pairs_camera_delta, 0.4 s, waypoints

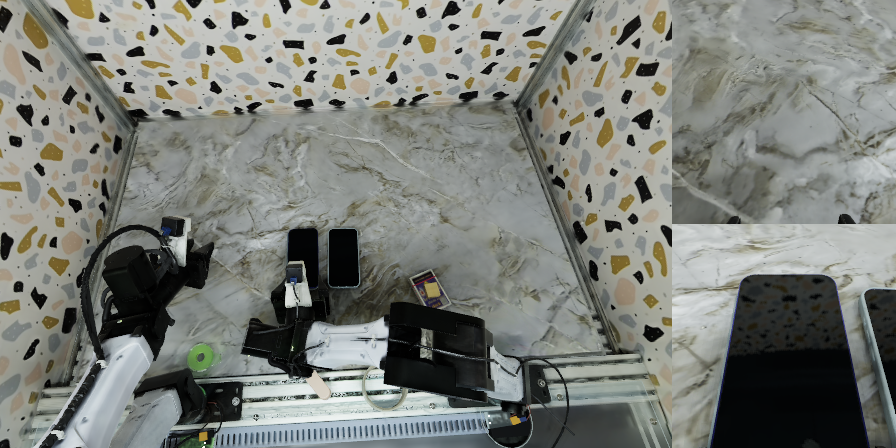R -74 130 773, -2 -59 81, 100 -6 -1, 71. L -291 47 737, 19 -51 83, 98 19 -11, 41. Camera 775, -1 -45 -89

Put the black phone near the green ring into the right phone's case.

R: position x=-2 y=+3 z=+6 rotation rx=+0.2 ry=-0.3 rz=+0.0 grip=-41 | L: position x=+0 y=+0 z=+0 grip=-1
